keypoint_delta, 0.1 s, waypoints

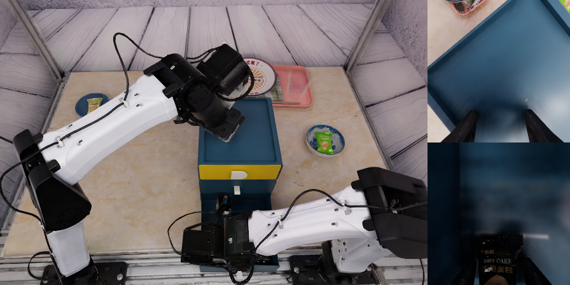R 20 716 184, -10 95 30, 99 9 5, 50. L 22 512 405, 27 89 37, 80 1 -60, 53. Camera 747, 0 82 57, 100 0 0

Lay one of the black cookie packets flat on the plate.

R495504500506501498495500497 L501506501492505493499506488
